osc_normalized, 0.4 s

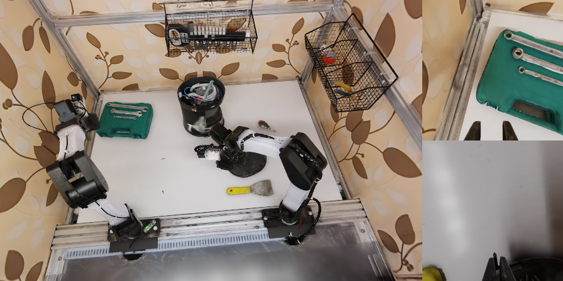R 225 -55 53, 2 26 -97, 98 -18 -3, 4. L 424 474 173, 69 13 -71, 18 -98 -1, 19. Camera -190 -1 956, 52 -2 -86, -8 -100 -2

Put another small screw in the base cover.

[0.007, -0.348, -0.002, 0.016, -0.010, -0.023, 1.00, 0.000, 0.000, 0.000, 0.000, 0.000, 0.000, 0.60]
